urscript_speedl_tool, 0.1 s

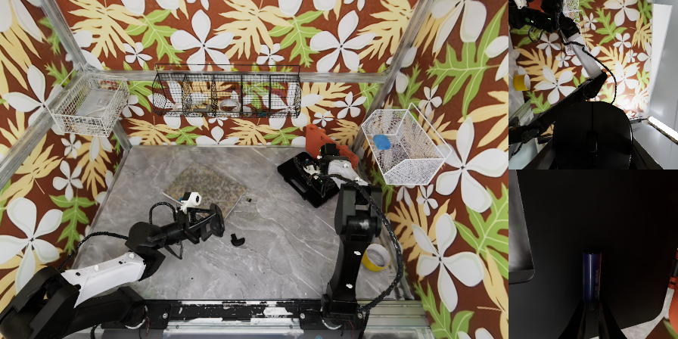R 291 833 581, 11 95 28, 78 -26 57, 12. L -103 608 317, 94 -26 23, -26 -97 -4, 57. Camera 882, 1 78 63, 100 -1 0

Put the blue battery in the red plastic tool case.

speedl(in_tool([-0.001, -0.008, 0.030, 0.00, -0.04, 0.04]), a=5) # right
rq_move(240) # right
speedl(in_tool([0.000, 0.000, 0.000, 0.00, 0.00, 0.00]), a=5) # left
rq_move(173) # left
